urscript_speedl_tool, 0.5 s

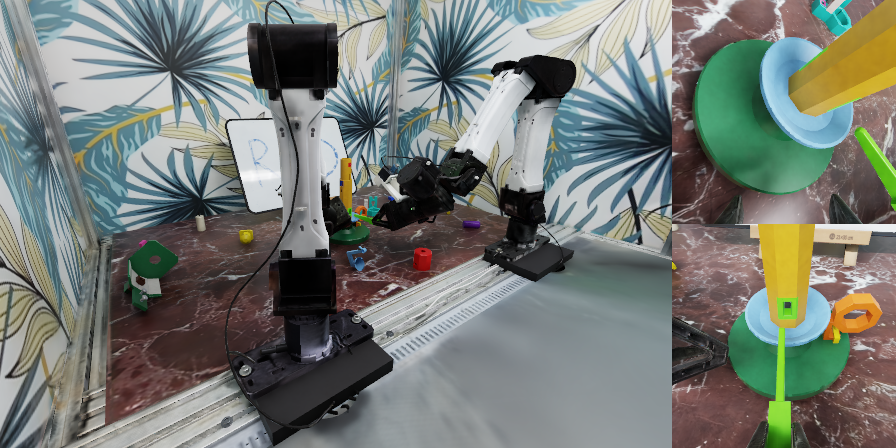R 106 269 712, -63 49 61, 70 2 71, 12. L 6 290 716, 35 57 74, 83 -55 4, 46. Camera 349, 0 36 93, 100 0 0

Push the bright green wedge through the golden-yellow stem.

speedl(in_tool([0.003, 0.004, 0.010, -0.03, -0.02, -0.01]), a=5) # right
rq_move(255) # right
speedl(in_tool([0.000, 0.000, 0.000, 0.00, 0.00, 0.00]), a=5) # left
rq_move(130) # left
